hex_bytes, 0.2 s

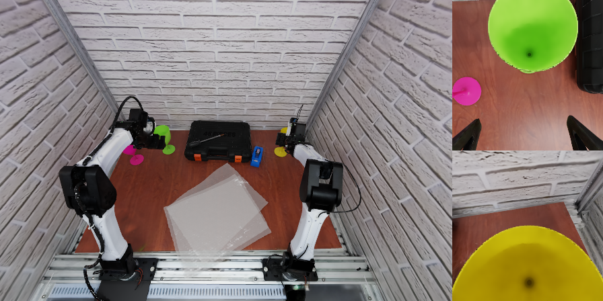R 341 681 640, 12 60 79, 99 1 -15, 79. L -351 647 552, 0 89 46, 100 1 -2, 94. Camera 805, 1 78 63, 100 -1 0

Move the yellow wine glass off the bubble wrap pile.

7EB80080E8008008004697FD800803800800800000
